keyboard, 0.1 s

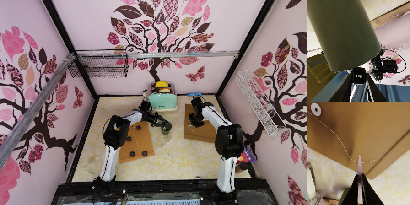R 290 832 498, -1 99 12, 34 11 -93, 9. L 77 778 472, 94 19 -29, 34 -37 87, 30. Camera 907, 0 76 65, 100 0 0

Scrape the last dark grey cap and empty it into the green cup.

R> d4 f4 s2 i1 q1 l3 x9 L> s2 k2 j1 x11
